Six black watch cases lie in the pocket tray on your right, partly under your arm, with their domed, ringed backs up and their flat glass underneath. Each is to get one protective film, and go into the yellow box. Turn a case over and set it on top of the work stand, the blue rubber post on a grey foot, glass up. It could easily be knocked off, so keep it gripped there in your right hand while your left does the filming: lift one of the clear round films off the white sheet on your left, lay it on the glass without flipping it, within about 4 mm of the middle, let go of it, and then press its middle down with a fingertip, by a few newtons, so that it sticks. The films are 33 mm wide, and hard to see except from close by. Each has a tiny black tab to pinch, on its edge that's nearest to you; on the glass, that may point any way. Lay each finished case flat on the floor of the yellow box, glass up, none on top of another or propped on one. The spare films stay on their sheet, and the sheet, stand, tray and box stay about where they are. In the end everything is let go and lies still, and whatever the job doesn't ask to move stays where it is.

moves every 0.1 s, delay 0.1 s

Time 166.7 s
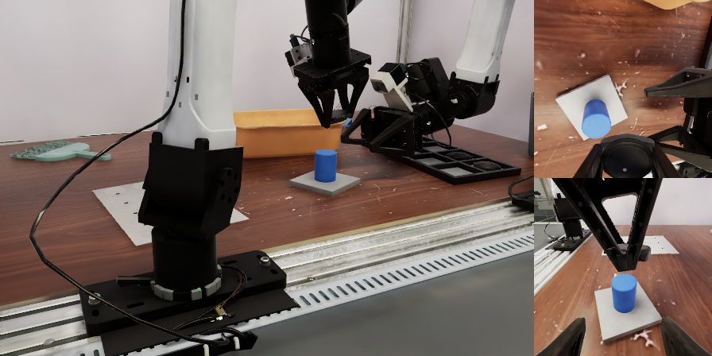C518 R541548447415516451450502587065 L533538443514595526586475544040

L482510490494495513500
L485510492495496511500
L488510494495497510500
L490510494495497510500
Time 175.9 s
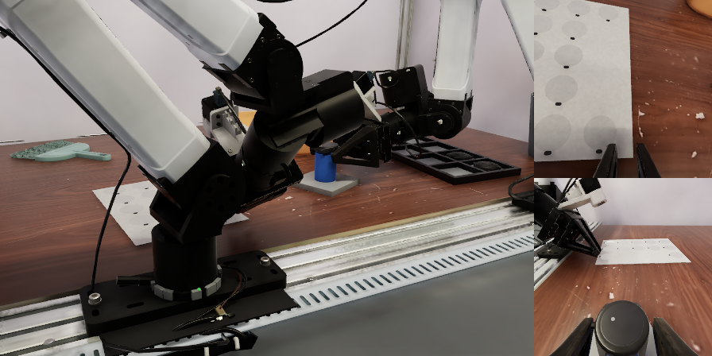C518 R526550438414517451451502587050 L495556404474566570584480550017

R500499500500500500488 L498501498
R500500500500500500488 L498500499
R500500500500500500488
R500500500500500500488
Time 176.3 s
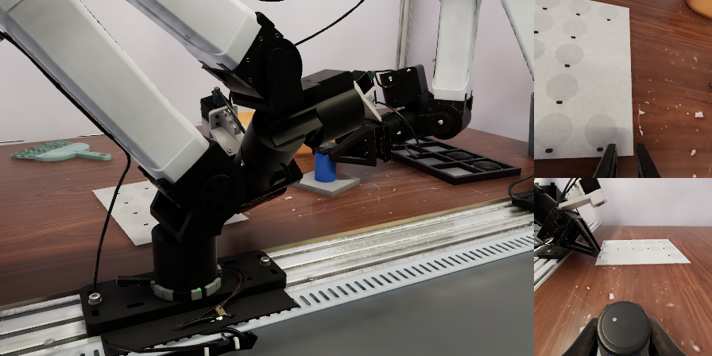C518 R526550438414517451451502587039 L495556403474566570584480550017

R500500500500500500494
R500500500500500500494
R500500500500500500494
R500500500500500500504 L500501499
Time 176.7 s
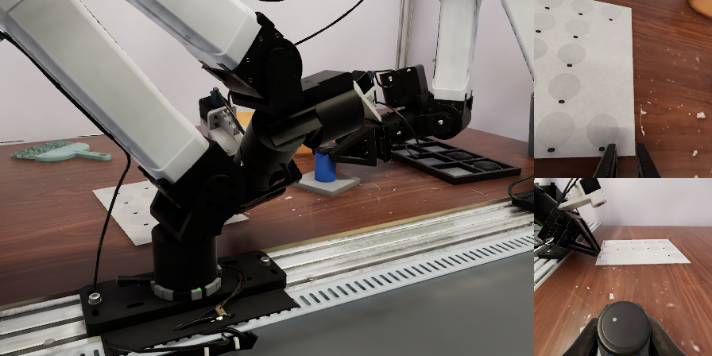C518 R526550438414517451451502587039 L494556403474566570584480551017

L499502499499500501500
L498503499499500502500
L497504498498500503500
L497505498498500504500
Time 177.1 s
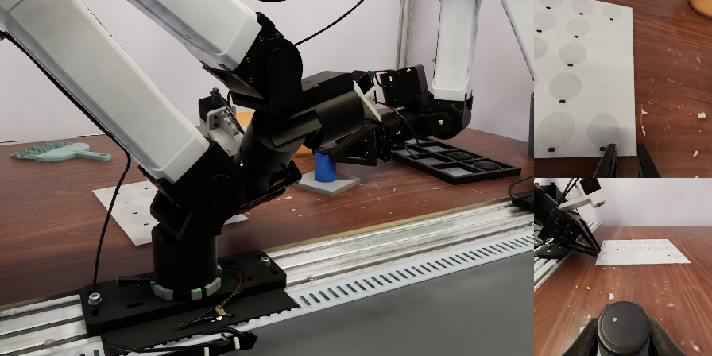C518 R526550438414517451451502587039 L494557403473567570583480551017

L497505498498500504500
L497504498498500504500
L497504498498500503500
L497504498498501503500
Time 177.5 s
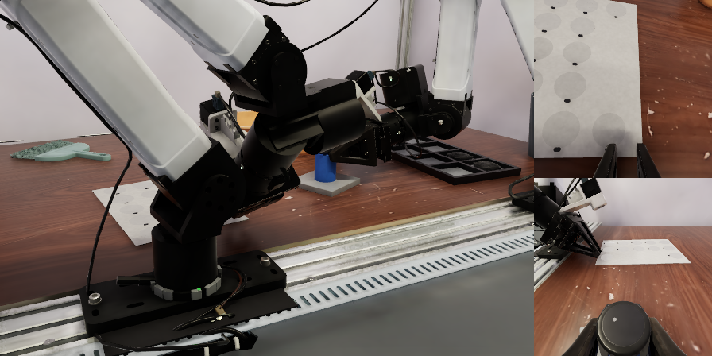C518 R526550438414517451451502587039 L493558402470567568584484552017

L497504498498501503500
L496505498498501504500
L496505497498500505500
L496505498498500505500
